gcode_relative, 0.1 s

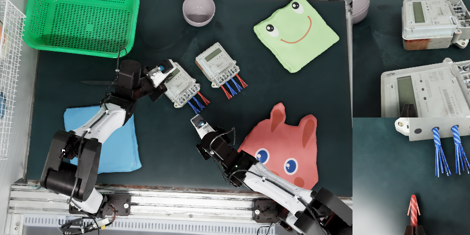R 251 -25 25, 49 38 -78, 63 -78 1, 5. L 429 98 64, 48 -67 -57, -82 -58 -2, 0. Camera 175 59 940, 13 1 -99, 4 -100 0

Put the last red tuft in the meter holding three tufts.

T1 G91 G1 X8.3 Y2.3 Z-4.0 A0.3 B0.0 C0.1 S0.0
T2 G91 G1 X0.0 Y-0.5 Z-0.2
